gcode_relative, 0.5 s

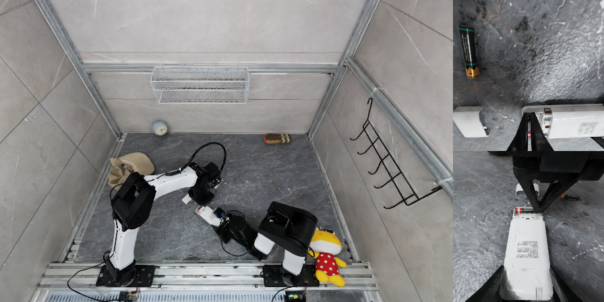R 202 -28 15, 56 66 -50, 77 -64 1, 53. L 286 41 27, -1 0 -100, -64 -77 1, 5. Camera -127 -60 893, 64 -1 -77, 0 -100 1

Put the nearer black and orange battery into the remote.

T1 G91 G1 X1.0 Y1.4 Z9.4 A1.0 B-0.9 C0.0 S40.9
T2 G91 G1 X24.3 Y-2.6 Z49.9 A1.2 B0.3 C-4.3 S28.3
